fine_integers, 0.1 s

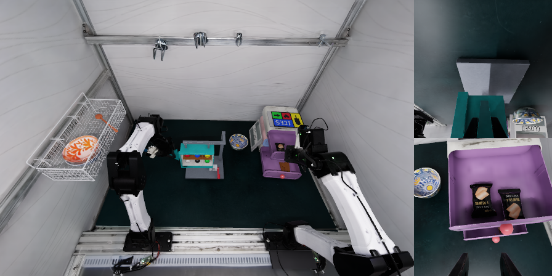R 283 -311 283, 66 -16 -74, -21 -98 3, 33. L 363 224 144, -2 -42 -91, 100 -1 -2, 10. Camera -125 64 865, 64 -2 -76, -1 -100 1
28333,-31051,28317,28244,-2790,10965,3300,36318,22433,14441,19965,19840,-4622,1007

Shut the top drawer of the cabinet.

28664,-30849,25579,26612,-4467,12728,2742,36323,22427,14449,19959,19838,-4603,0
